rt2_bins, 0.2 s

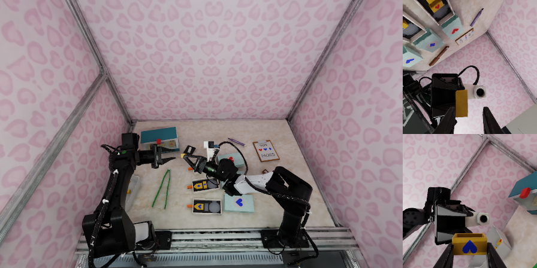R 287 128 245, 40 90 19, 56 -8 -83, 35. L 298 194 255, 34 -87 -36, 82 8 57, 32. Camera -112 66 893, 64 0 -77, -1 -100 0

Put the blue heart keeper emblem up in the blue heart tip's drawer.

0 128 128 128 128 128 128 255 126 137 131 129 127 126 167
